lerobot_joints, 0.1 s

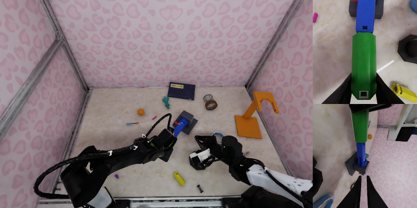R joints 30 63 15 26 -8 -100, 275 -118 127, 72 58 -38, 22 33 92, 12. L joints -51 89 49 -22 -8 -16, 245 43 68, 40 -27 -87, -54 -84 2, 44. Camera -108 85 871, 63 -1 -78, -1 -100 0
{"right_j1.pos": 30.3, "right_j2.pos": 62.8, "right_j3.pos": 14.5, "right_j4.pos": 26.4, "right_j5.pos": -7.7, "right_j6.pos": -100.3, "right_grip.pos": 13, "left_j1.pos": -50.5, "left_j2.pos": 88.8, "left_j3.pos": 49.3, "left_j4.pos": -21.6, "left_j5.pos": -8.0, "left_j6.pos": -15.8, "left_grip.pos": 47}

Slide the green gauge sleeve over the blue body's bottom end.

{"right_j1.pos": 30.3, "right_j2.pos": 62.8, "right_j3.pos": 14.5, "right_j4.pos": 26.5, "right_j5.pos": -7.7, "right_j6.pos": -100.3, "right_grip.pos": 12, "left_j1.pos": -50.5, "left_j2.pos": 90.3, "left_j3.pos": 51.0, "left_j4.pos": -22.1, "left_j5.pos": -8.0, "left_j6.pos": -15.8, "left_grip.pos": 0}
